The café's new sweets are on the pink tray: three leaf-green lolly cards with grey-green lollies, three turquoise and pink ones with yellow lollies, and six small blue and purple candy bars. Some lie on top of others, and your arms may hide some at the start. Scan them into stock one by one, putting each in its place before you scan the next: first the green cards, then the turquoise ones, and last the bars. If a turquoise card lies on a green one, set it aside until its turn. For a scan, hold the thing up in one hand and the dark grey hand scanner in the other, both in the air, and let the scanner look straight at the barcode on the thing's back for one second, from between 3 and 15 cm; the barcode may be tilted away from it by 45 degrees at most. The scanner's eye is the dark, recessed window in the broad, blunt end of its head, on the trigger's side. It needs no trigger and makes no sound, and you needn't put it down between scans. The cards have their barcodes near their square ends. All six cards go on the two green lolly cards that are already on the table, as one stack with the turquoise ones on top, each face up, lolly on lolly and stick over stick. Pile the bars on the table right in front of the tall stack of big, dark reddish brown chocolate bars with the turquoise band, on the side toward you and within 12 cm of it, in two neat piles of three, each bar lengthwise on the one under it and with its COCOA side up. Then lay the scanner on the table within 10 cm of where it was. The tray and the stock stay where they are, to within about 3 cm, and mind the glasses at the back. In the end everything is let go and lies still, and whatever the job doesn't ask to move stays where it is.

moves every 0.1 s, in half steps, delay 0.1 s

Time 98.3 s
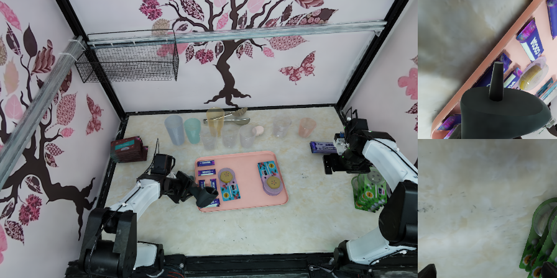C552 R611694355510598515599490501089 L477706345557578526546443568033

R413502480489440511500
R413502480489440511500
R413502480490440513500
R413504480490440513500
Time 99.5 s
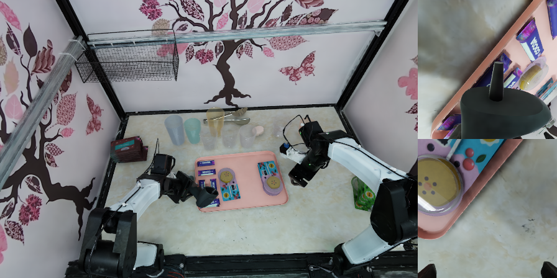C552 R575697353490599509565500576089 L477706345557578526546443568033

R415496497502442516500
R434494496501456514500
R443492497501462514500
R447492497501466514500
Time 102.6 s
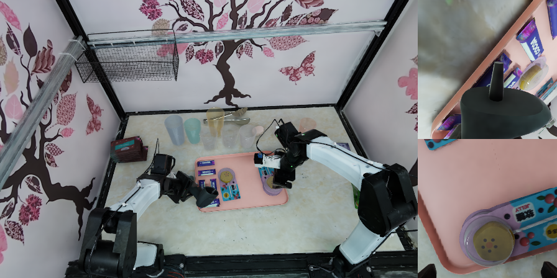C552 R555701352476597502522503597089 L477706345557578526546443568033

R503550507
R500538511507500502500
R499530509507500502500
R501528508
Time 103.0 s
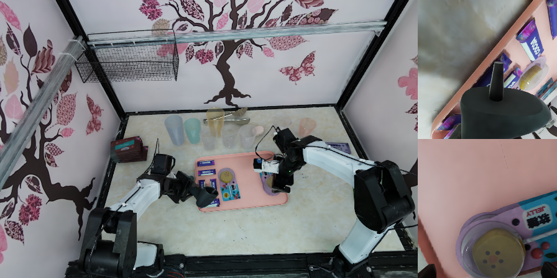C552 R555707352476597502522503597089 L477706345557578526546443568033

R501526508
R502528506
R503528503
R505528502
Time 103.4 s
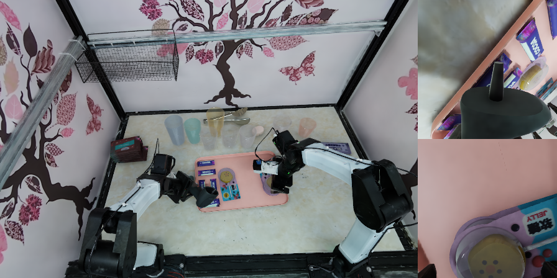C552 R555709352476597503522502597089 L477706345557578526546443568033

R503522503
R503516501
R503512501
R504510500
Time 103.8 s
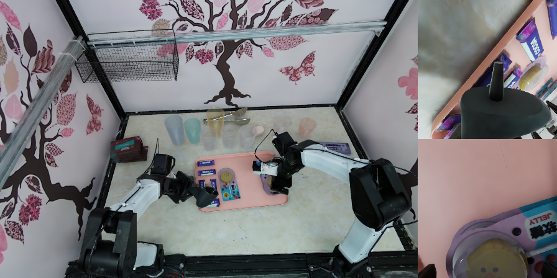C552 R555711353476597504522502597089 L477706345557578526546443568033

R506510500
R506510500
R504508499
R503504501
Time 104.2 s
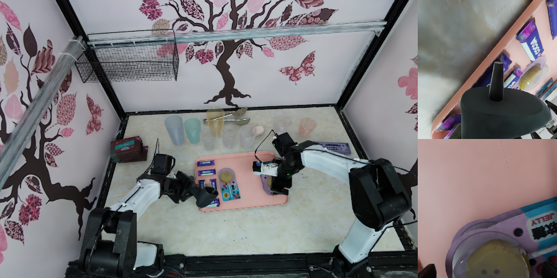C552 R555712352476597504522502597089 L477706345557578526546443568033

hold
hold
hold
hold
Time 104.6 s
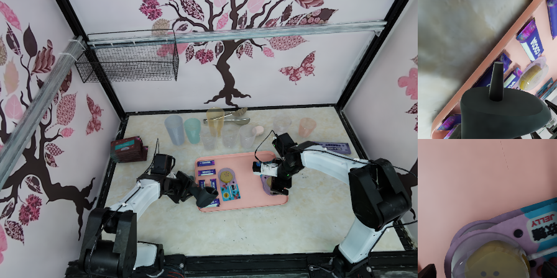C552 R555712352476597504522501598089 L477706345557578526546443568033

hold
R502502499499500498464
R502502499499500498464
R502502499499500498480
R502502499499500498491
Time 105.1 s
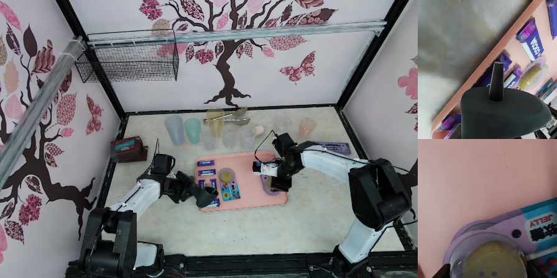C552 R555712352476597504522501598063 L477706345557578526546443568033

R502502499499500498491
R502502499499500498491
R502486499
R502470499
R499450496498496501490
R495436493499494503492
R485434482499484509495
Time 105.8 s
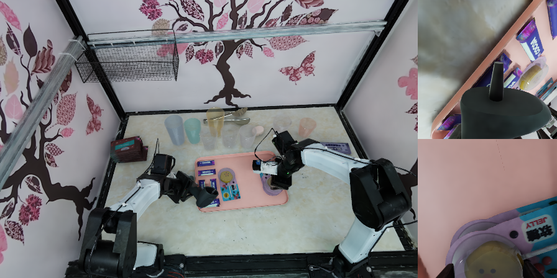C552 R554709353476597503521502598053 L477706345557578526546443568033

R473432476502474516500
R459434471505464524500
R500500500500500500500
R500500500500500500500
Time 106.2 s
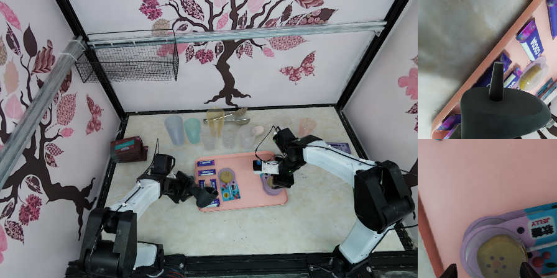C552 R553704350473596500511504599053 L477706345557578526546443568033

R504502505
R498494501
R496492501
R496492500
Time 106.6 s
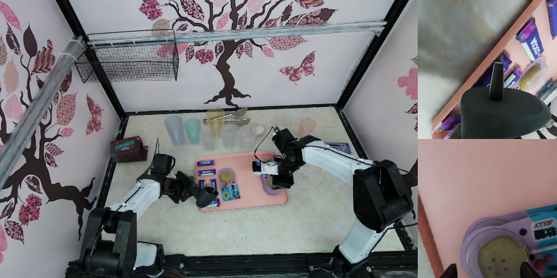C552 R554706350475597499512504599053 L477706345557578526546443568033

R496492500
R498492501
R498492501
R498492501
R496492500501500502536
R498492501501500502536
R498494501501500502520
R498494501
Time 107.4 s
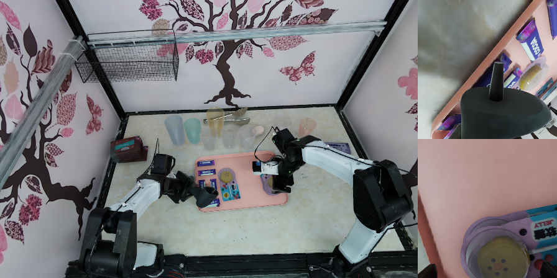C552 R554706350475597499512504599088 L477706345557578526546443568033

R496494500
R497494499
R502496506503508501500
R508498510503514501500
R511510511503516501500
R513520510504516500500
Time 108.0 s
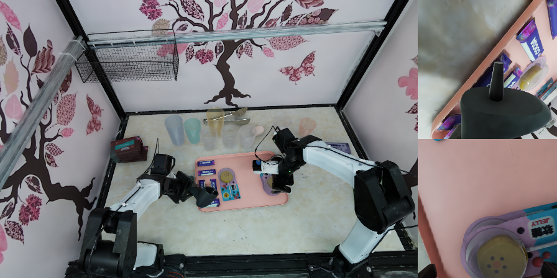C552 R554705351474597501516503599089 L477706345557578526546443568033

R513528510504514499500
R508520510504510499500
R508518514504508499500
R507522512504506499500
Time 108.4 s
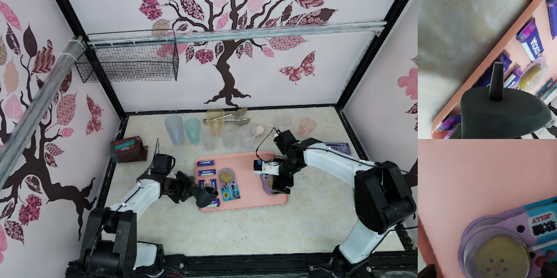C552 R554707351474596503521503598089 L477706345557578526546443568033

R510528509503504497500
R508532505
R508526505
R509522507
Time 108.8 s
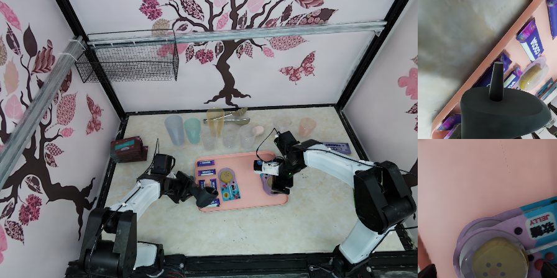C552 R554709352473596504521502598089 L477706345557578526546443568033

R509520507
R508520505
R508520505
R510520505
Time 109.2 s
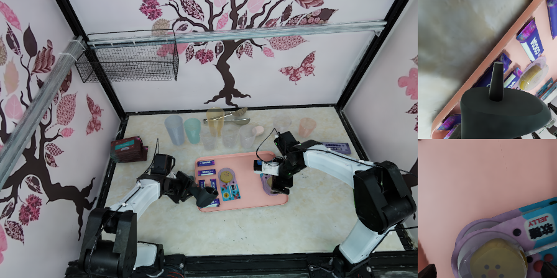C552 R554709352473596505521501598089 L477706345557578526546443568033

R510520503
R506516500
R504510499
hold
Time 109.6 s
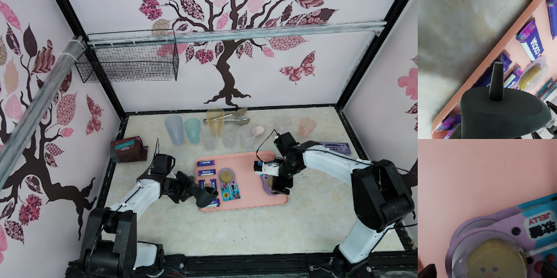C552 R556711352475597505522501597089 L477706345557578526546443568033

hold
hold
hold
R499500498498500501464
